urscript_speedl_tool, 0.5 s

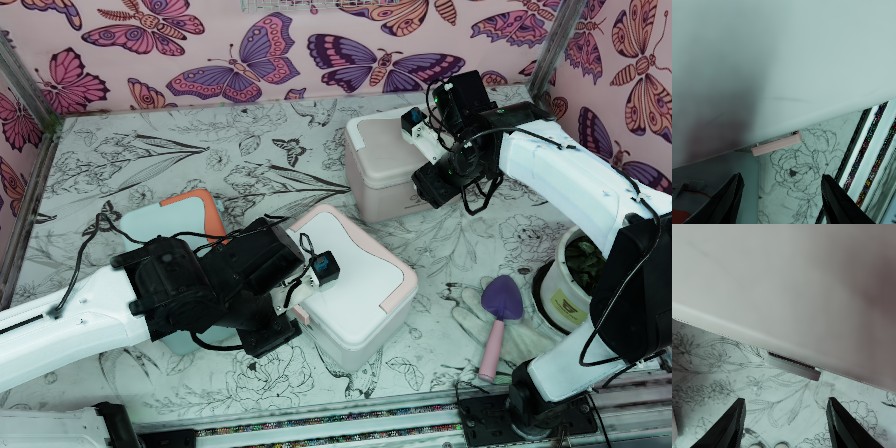R 171 631 505, -12 91 40, 79 -15 59, 56. L -76 621 265, 30 91 29, 44 14 -89, 56. Camera 782, 0 83 56, 100 0 0

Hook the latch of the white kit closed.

speedl(in_tool([0.021, 0.010, -0.009, -0.03, 0.02, -0.70]), a=5) # right
rq_move(8) # right
speedl(in_tool([0.020, -0.009, -0.007, 0.03, 0.01, 0.69]), a=5) # left
rq_move(7) # left
